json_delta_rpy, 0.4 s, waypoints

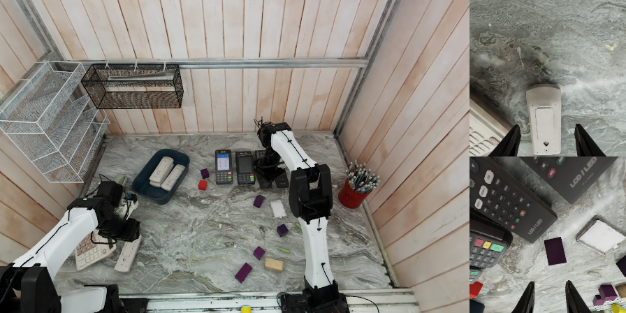R 400 -181 86, -14 15 -98, -75 -66 0, 32. L 216 291 70, 13 -5 -99, -19 -98 2, 56. Camera -138 -68 891, 64 -1 -77, -2 -100 -1

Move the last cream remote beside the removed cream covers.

{"left": {"position": {"x": -7.9, "y": 4.9, "z": -17.2}, "rotation": {"roll": 1.6, "pitch": 2.3, "yaw": 1.6}, "grip": 0.59}}
